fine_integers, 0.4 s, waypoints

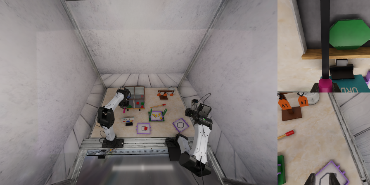R 217 -397 253, 68 -20 -70, -27 -96 1, 21. L 312 210 143, -5 4 -100, -7 -100 -4, 16. Camera -117 59 902, 65 -1 -76, -1 -100 0
21664,-39719,25338,27757,-3707,11565,2073,31181,20978,14327,-30964,1055,871,1550

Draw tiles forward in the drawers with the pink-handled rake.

21829,-39692,25071,27794,-3618,11589,2064,29111,20506,14390,-31102,1636,1849,0
